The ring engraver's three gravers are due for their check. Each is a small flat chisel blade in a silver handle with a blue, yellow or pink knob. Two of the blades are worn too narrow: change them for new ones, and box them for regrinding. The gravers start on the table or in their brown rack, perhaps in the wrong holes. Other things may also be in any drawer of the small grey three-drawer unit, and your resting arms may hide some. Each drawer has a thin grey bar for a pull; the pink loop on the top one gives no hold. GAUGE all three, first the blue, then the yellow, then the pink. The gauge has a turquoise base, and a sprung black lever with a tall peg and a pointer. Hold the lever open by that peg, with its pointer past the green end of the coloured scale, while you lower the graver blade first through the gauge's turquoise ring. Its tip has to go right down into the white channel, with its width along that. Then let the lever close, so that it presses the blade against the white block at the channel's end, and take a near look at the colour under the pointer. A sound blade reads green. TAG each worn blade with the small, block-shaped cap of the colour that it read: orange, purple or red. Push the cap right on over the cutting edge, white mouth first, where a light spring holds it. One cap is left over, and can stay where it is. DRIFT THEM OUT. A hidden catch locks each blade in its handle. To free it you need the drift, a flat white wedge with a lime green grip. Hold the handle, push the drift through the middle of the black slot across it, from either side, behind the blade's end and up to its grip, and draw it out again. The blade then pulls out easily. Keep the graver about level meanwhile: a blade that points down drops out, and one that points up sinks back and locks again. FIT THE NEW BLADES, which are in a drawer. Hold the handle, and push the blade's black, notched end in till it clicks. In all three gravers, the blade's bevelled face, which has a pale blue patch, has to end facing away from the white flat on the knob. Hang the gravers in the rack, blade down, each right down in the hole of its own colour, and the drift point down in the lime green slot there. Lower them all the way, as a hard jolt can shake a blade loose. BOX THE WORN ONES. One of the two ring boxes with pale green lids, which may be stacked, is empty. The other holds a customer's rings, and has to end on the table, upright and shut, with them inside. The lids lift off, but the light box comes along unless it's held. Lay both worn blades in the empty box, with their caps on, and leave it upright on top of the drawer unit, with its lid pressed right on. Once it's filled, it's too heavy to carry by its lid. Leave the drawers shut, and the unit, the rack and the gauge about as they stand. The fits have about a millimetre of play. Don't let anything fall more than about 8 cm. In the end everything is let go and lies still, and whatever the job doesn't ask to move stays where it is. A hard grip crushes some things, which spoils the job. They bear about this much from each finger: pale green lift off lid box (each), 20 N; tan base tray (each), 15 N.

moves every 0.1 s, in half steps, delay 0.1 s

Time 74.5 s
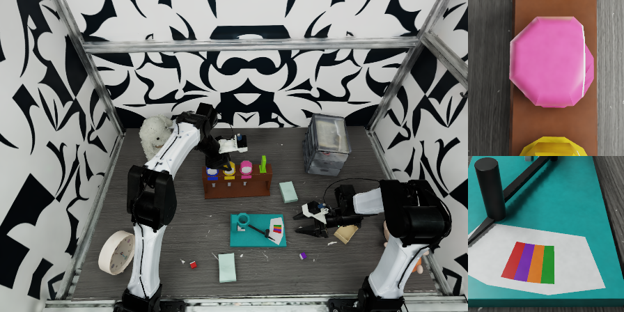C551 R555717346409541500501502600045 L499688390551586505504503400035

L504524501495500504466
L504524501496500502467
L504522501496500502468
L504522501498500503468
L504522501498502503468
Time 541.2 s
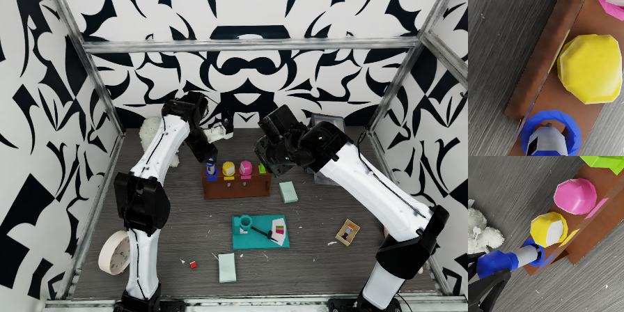C551 R520645366471579554554561441029 L484676388529594515547500412040

L498492499
L498492499
L498492499
L498494499
L500494500
L502496501
hold
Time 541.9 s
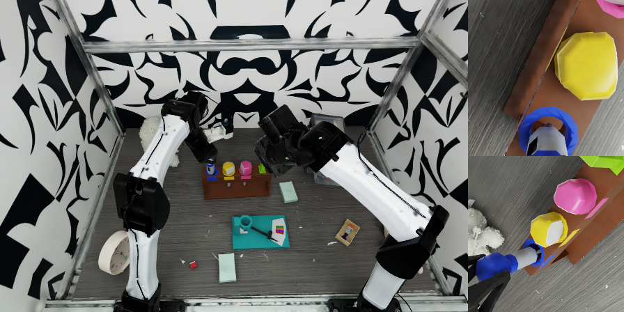C551 R520645366471579554554561441029 L484676388529594516547500412040

hold
L500504503
L500506503
L502510504
L502512504497500500490
L502512507
L503512510
L504518511
L504524511500500500490
L504530511
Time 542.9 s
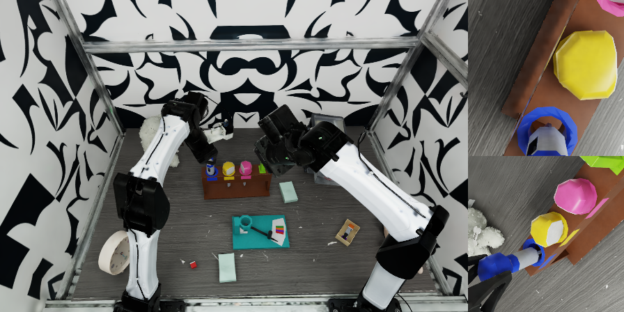C551 R520645366471579554554561441029 L484676388529594515547500412040

L504536511
L500500500
L500500500
hold
hold
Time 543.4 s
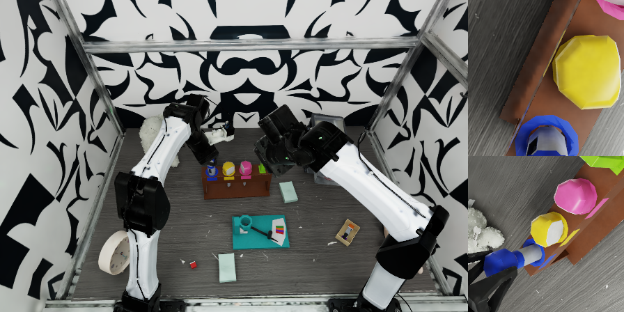C551 R520645366471579555554561441029 L484678388529594515546500411040

hold
L499504504501500498490
L498508506
L498512506502500497490
L499512507
L499512507
L499512507
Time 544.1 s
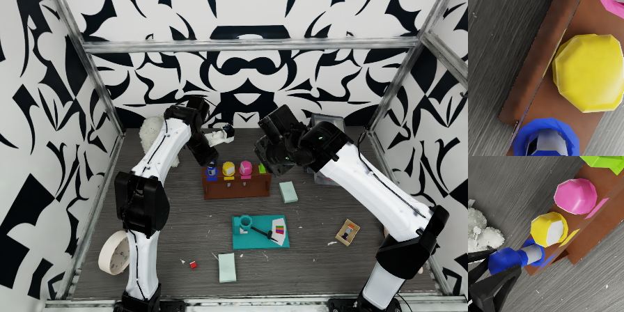C551 R520645366471579555554561441029 L484680388529594515546500411040

L499512507
L499512507
L499512507
L499510507
L501512506
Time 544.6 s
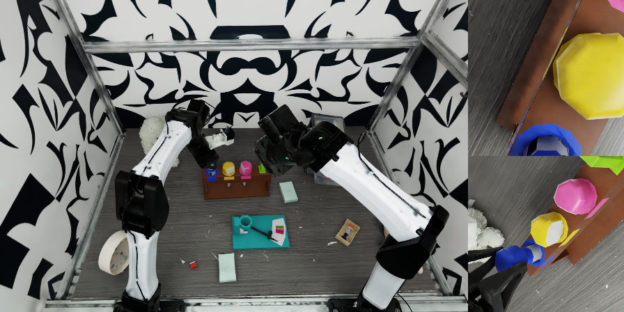C551 R520645366471579555554561441029 L484683388529594515546500411040

L501514506
L501512506
L499512507
L501514506
L499512504
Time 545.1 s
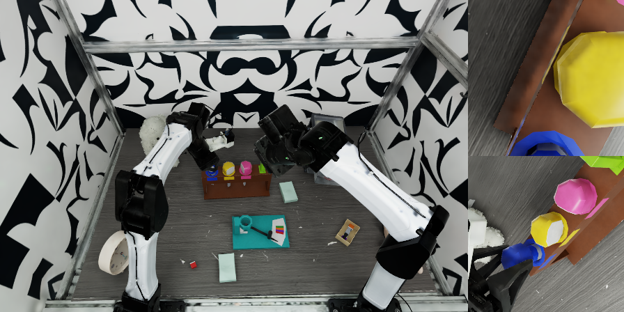C551 R520645366471579555554561441029 L484686388529594515546500411040

L499512504
L499514504
L499512504
L499512504
L499510504
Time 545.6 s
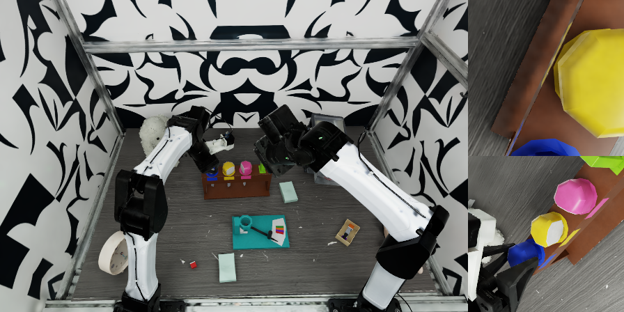C551 R520645366471579555554561441029 L484689388530594515546500411040

L499510504
L499508504504500495490
L499510502
L499508502
L499508502
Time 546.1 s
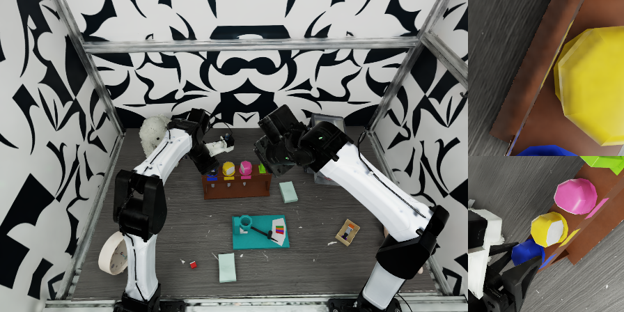C551 R520645366471579555554561441029 L484691388530594517546501411040

L499508502
L499508502
L499508502
L499508502
L499508502
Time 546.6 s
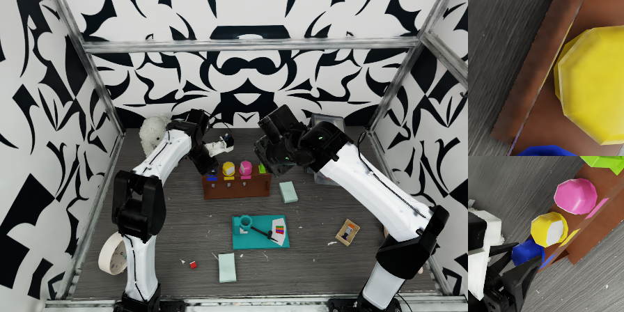C551 R520645366471579555554561441029 L484691388531593517546501411040

L499508502
L499508502
L499508502
L499508502
L499508502
L500500500
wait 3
R507500511511494499482 L500500500500500500514
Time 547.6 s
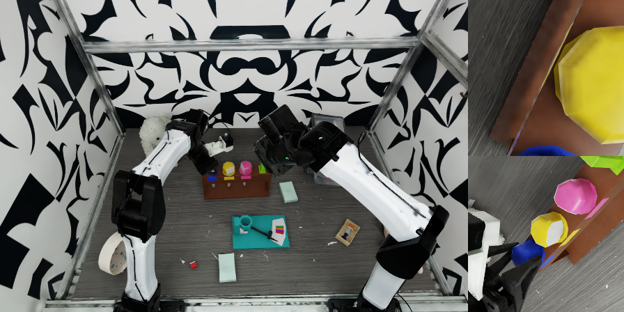C551 R520645366471579555554561441029 L484691388532593517546500411040

R514500518524488496482
R551526522539482482490
R584542522551478471500 L498500499500500500489
R613558524558478461500 L500500497500500500507
R619556529562478457500 L500500497497500500512
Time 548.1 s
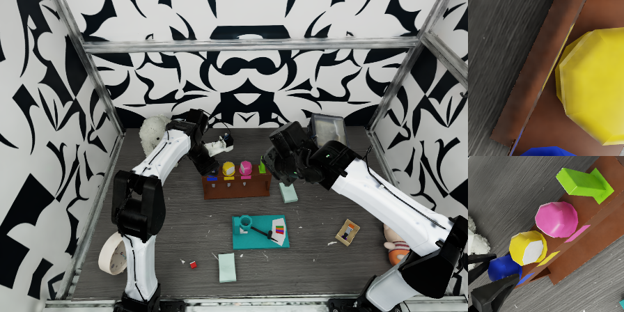C551 R529654365473574562564562454012 L484691388532593518546501411048

R615558531562478449500 L498496493497500500510
R615560531560480445500 L495492491
R615560531558484441500 L493476487496500502500
R616558530556486437500 L488460483
R616552527553488435500 L487440487
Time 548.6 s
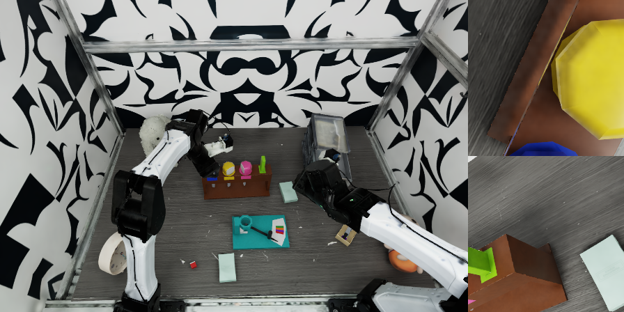C551 R555673366486560579585548478012 L484691387532594516546499411059

R616550527553490432500 L485424491
R614552523544494433500 L487430497504500498500
R611554520539498434500 L491444498504500498500
R585540528529498449500 L495468494
R563534533518498464500 L499476492
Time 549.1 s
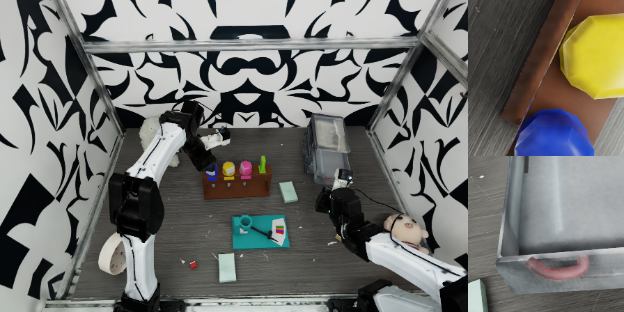C551 R579692367506546589598514487012 L482682387532593517546500411059

R532512543512496479500 L501478496
R512500543509494489500 L501478498
R501496541506494495500 L503478500
R498488544507494498500 L503478500
R499486550507494501500 L503482500
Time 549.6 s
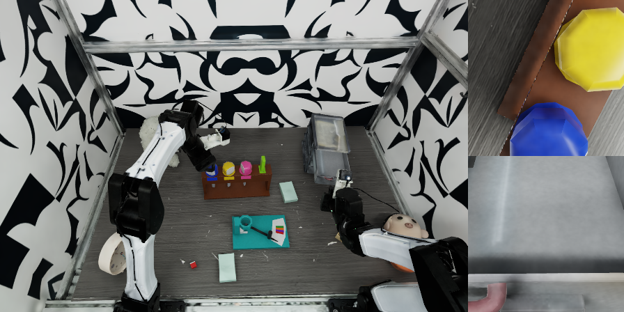C551 R586698373512543589599501486012 L481681387531594516546500411059

R502490552504494501500 L501486498
R503494555504494501500 L501490498
R503494558503494500500 L501490498
R503494558503494500500 L501492498
R503494558503494500500 L503492500
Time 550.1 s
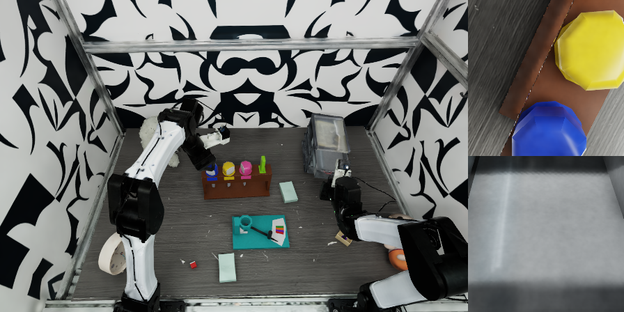C551 R588697383512542590599502486012 L481680387532593517546500411059

R503496558503494500500 L502496501
R503498558503494500500
R504498556
R503498555
R503498545
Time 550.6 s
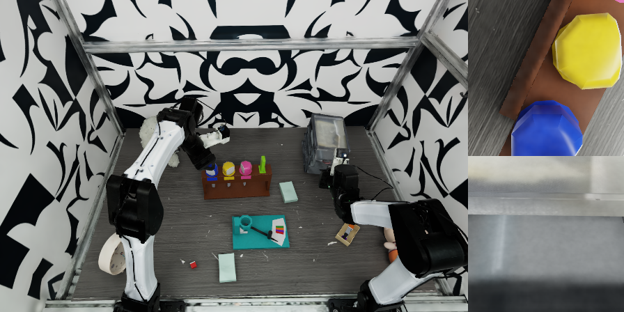C551 R589697394512542590599502486012 L482679386532593517546500411059

R502500540
R502504530
R502504527
R503504522
R503504522
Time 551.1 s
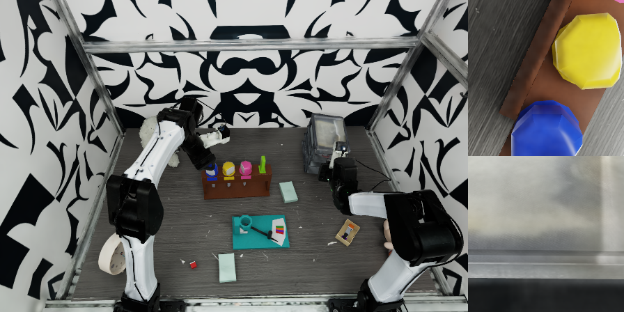C551 R589696400512541590599502486012 L482679386532593517546500411059

R502502520
R502504517500498500500
R501504511
R501506508
R501506506
